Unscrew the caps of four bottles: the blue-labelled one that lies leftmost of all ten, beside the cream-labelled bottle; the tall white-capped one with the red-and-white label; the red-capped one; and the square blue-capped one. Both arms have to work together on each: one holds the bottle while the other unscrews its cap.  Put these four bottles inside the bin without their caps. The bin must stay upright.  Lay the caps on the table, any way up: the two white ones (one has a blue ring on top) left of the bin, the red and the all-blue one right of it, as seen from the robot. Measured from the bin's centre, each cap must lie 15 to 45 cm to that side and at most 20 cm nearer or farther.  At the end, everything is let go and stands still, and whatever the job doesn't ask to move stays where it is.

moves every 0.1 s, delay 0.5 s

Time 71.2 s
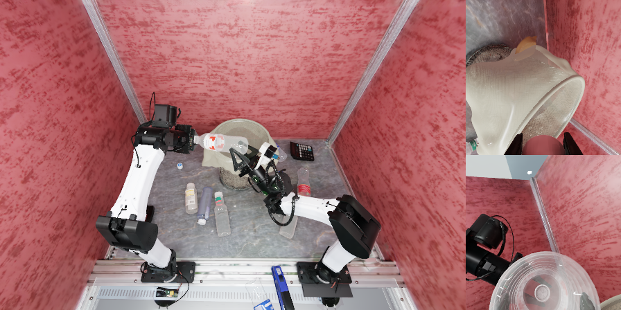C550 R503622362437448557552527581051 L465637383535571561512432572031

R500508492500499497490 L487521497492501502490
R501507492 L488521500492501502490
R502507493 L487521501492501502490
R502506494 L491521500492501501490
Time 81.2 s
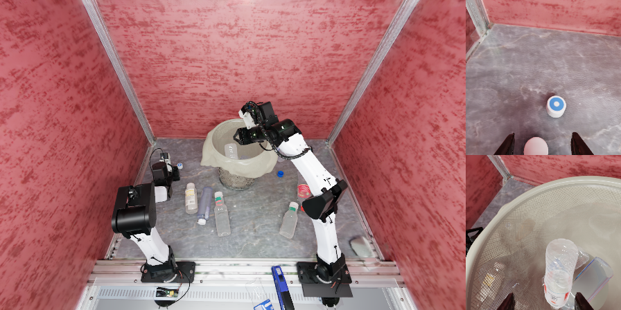C550 R507643395446566552581525553043 L423701396490547588599498512043

R544514476492507489500 L538451490500519494500
R543515476492508490500 L539453487500519494500
R542519477492508490500 L538454486500519494500
R541521477491508491500 L538453485500519494500
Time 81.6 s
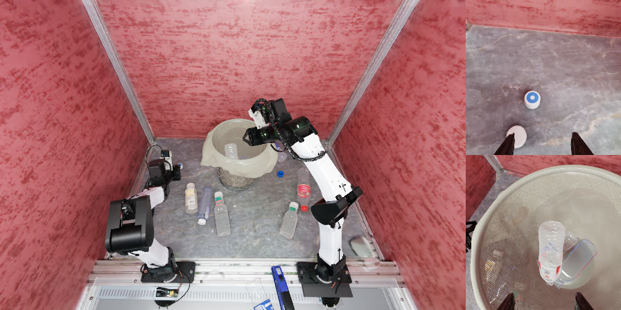C550 R518636385452570552585522548043 L430692391506550586600491499043

R540525479491509492500 L538453485501519495500
R539528480490509493500 L539452485501518495500
R537532481490509494500 L539453484501518496500
R535533483490510495500 L538453483501517496500
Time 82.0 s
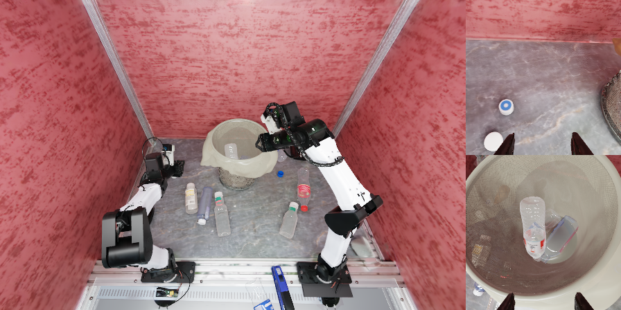C550 R531637376461577551590518541043 L439680389522550584597485483043

R533535484490510496500 L536454483502516497500
R530534486491510496500 L536454483502515498500
R528535488492510497500 L536455483503514499500
R527535489492510497500 L535455483503513499500
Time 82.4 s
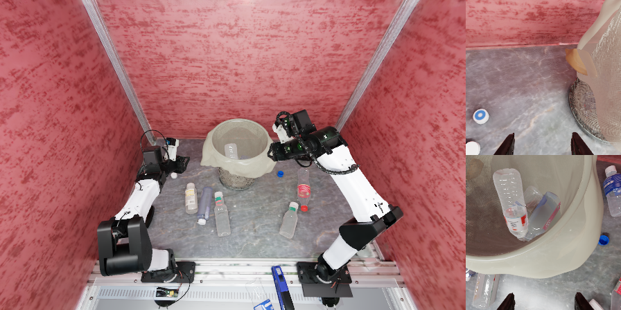C550 R543642368470583548593514533043 L448669386537549579593480468043

R527537490492510498500 L533458484503511500500
R527537491492511498500 L532459484503510500500
R526538491492511498500 L531460485504509501500
R525538491492510498500 L529463487504508502500
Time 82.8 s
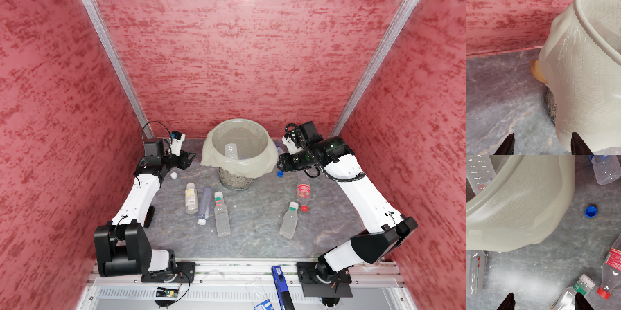C550 R553652361478588541596513523043 L457659384549548573587478456043

R524538490492510498500 L527466488504506503500
R525538490492510497500 L526469490503505504500
R525538489492510497500 L524473492503503504500
R525538489492510497500 L523475494502502505500
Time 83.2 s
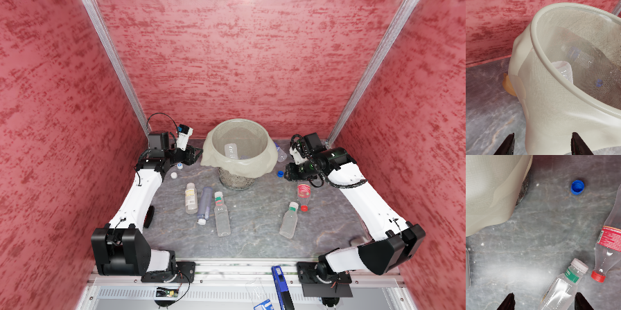C550 R561663356483592536598513513043 L467650382557547568582478447043

R526538488492510496500 L522477495502501506540
R527538488492511495500 L522477496503500506540
R526536488493510495500 L520478496504499506528
R525533489493510495500 L517480496504498506507
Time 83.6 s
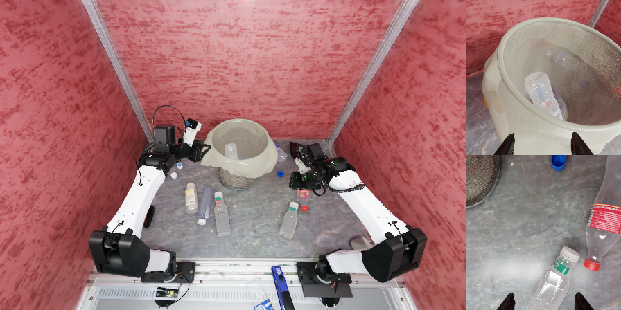C550 R569675352488595530599511503043 L476641380561546565578482440043

R521526491494508495500 L513482497503498506500
R518522492495507496500 L510483497503498505500
R515520493495505496500 L509485497503498505500
R514519492495505496500 L508486496503498504500
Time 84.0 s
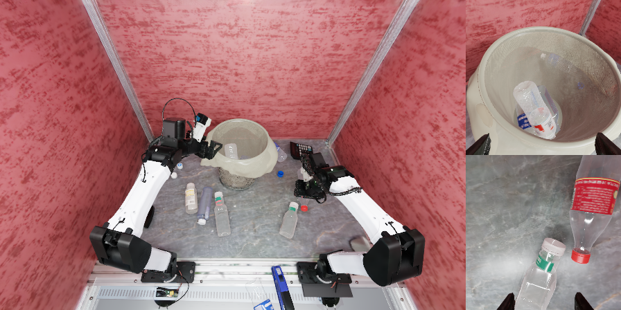C550 R576686348494597523599508493043 L484636379561547564577487437084

R512516493495504496500 L507486497503498503500
R511515493495504497500 L505486497503498502500
R510513493495504497500 L504486497503499502500
R510514493495503497500 L505486496503499502500
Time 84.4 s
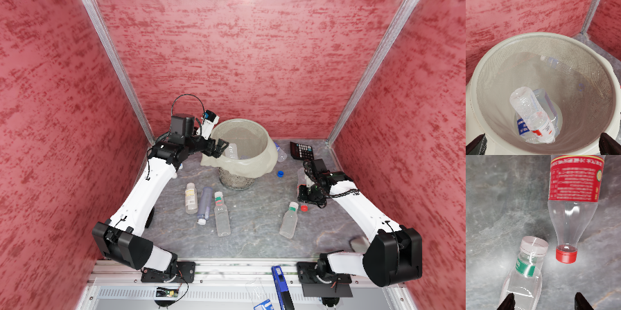C550 R581692345498598520599505486043 L488633379558549565577492437089

R509514493495503497500 L506485496503499502500
R509515493495503498500 L506485496503499502500
R507513493495503498500 L504486496503499501500
R506511494495502498500 L502488496
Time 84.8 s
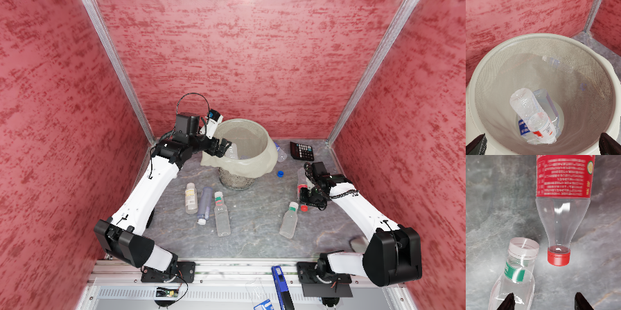C550 R584696344500598519599503483043 L491632379556550566578495438089

R505509494495502498500 L501489496
R505508494495502498500 L502488496
R505509493495502498500 L502488495
R505509493495502498500 L502489496
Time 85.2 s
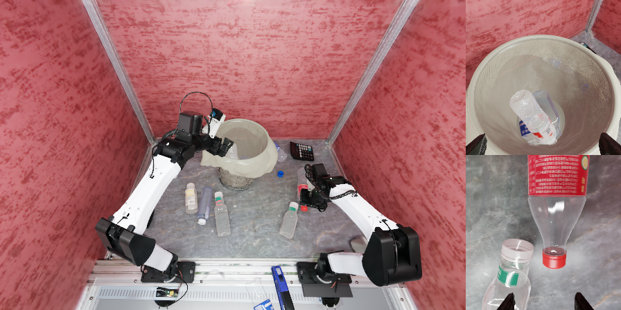C550 R585698344501598519598502482043 L492631379554551567579497438089

R505508493495501498500 L500492497
R504506495496501499500 L499495498
R502504496496501499500 L499496498
R501502496 L499496498
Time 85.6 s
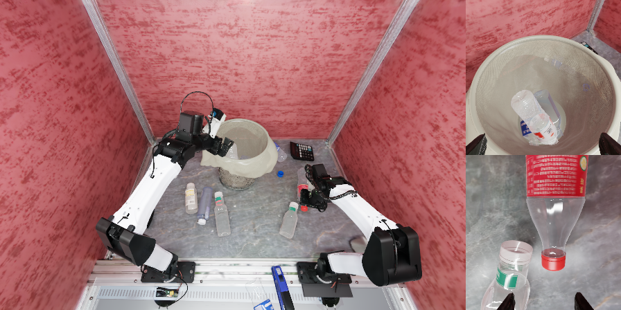C550 R585699344502598519598502481043 L493630379553551567579498439089

R500501497 L500496498
L500497498
L500497498
L500497498
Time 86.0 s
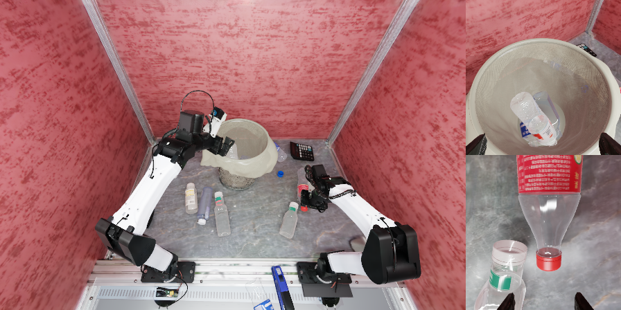C550 R586700343503599517598500480043 L493629379554550568579499438089

R499499502 L499497499
R499499502 L500498499
R499499502
R499499502
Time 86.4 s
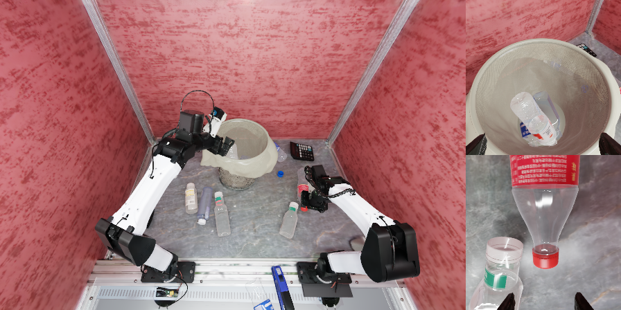C550 R586701342504599514598499479043 L493629379554550568579499438089

R499499502
R499499502
R501504503
R503510504
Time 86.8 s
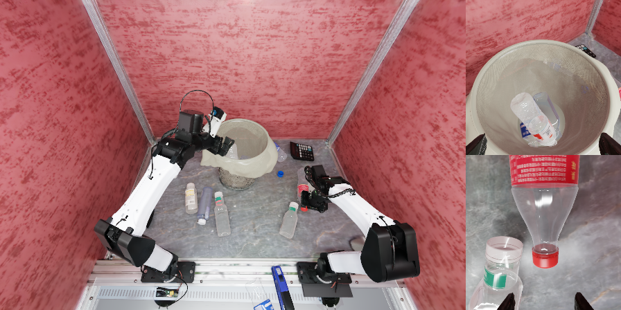C550 R586701342504599514598499479043 L493628378554550568579499438089

R503520505
R503530505
R503536504
R503535507
R502528509503499501500
R501522510504498501500
R500513508504498501500
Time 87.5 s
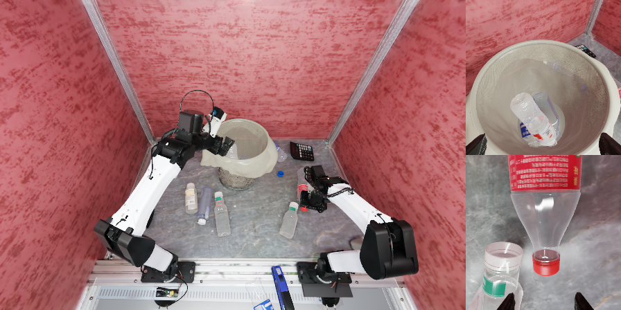C550 R587703343504599514598499479043 L493628378554550568579499438089

R500508505503498501500
R500504502
R500504499
R500505497
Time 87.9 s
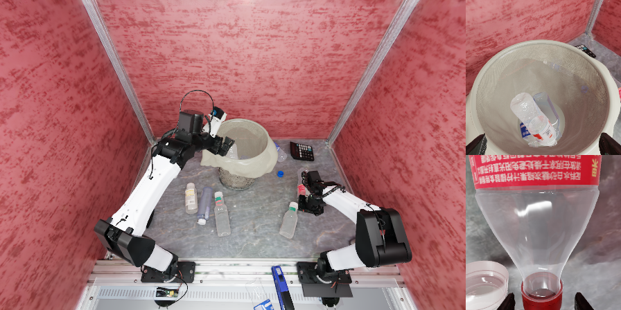C550 R588714343505599512597498478043 L493628378554550568579499438089

R500505496
R500504497499498501460
R500501499499499501460
R499500500500499501473
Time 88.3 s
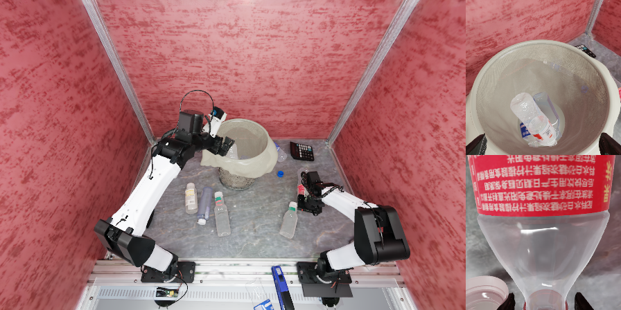C550 R587716345504599515598499478043 L493628378554550568579499438089

R499500500500500500473
R499500500500500500473
R499492500 L501500500500501499500
R499485500 L501500500499502498500
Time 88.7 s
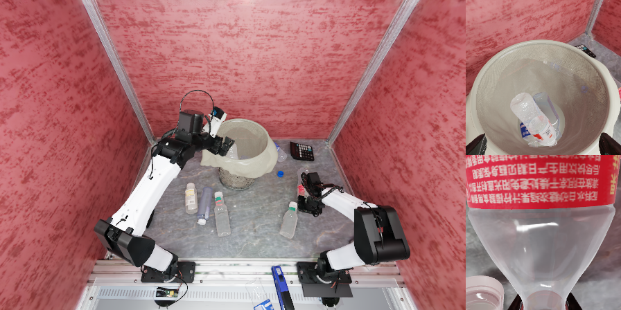C550 R588717345504599515598499479029 L493628378554550568579499438089

R499470500 L503500499498504495500
R499456501 L505500498497505493500
R499450502 L506500498497506492500
R499448501504496501490 L505502498496506491500
R500450497504493501490 L506503497495507490500
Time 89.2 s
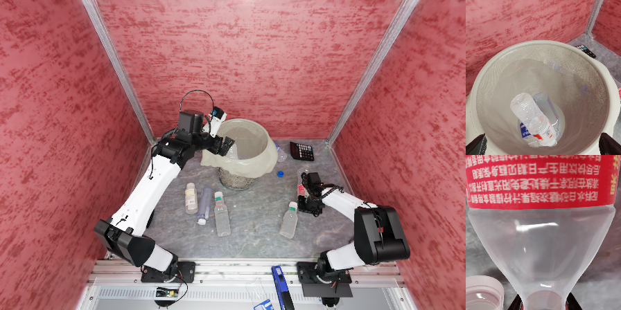C550 R588717345504599515598499479029 L493628378554550568579499438089

R500462495503494501490 L505503497496506491500
R499463498507490502490 L506501497496507490500
R498464499510485503490 L506500496496508489500
R496458503514482503490 L507499496495509488500
